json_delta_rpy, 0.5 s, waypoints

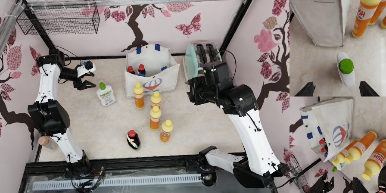R 242 -193 359, 61 32 -72, -74 -9 -67, 41. L 397 252 228, 18 -69 -70, -98 -20 -6, 62. Camera -136 -8 962, 50 -1 -87, -4 -100 -2

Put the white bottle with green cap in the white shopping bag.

{"right": {"position": {"x": -5.1, "y": -6.6, "z": 1.6}, "rotation": {"roll": 0.6, "pitch": 0.3, "yaw": -3.3}, "grip": 0.47}, "left": {"position": {"x": -9.2, "y": -4.7, "z": -4.4}, "rotation": {"roll": -1.0, "pitch": 3.6, "yaw": -0.9}}}
